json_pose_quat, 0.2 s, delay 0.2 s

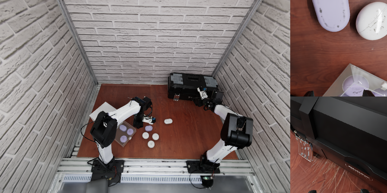R 468 -338 139, 76 38 -52, 44 -90 -1, 43. L 257 119 89, -3 6 -100, -100 7 3, 50. Camera -121 81 877, 63 -1 -78, 0 -100 2
{"right": {"position": [0.468, -0.338, 0.139], "rotation": [0.117, -0.849, -0.194, -0.477], "gripper": 0.043}, "left": {"position": [0.257, 0.119, 0.089], "rotation": [0.010, -0.681, 0.731, 0.033], "gripper": 0.050}}

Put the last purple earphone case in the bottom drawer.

{"right": {"position": [0.468, -0.337, 0.140], "gripper": 0.044}, "left": {"position": [0.262, 0.063, 0.082], "rotation": [0.001, -0.775, 0.632, 0.007], "gripper": 0.049}}
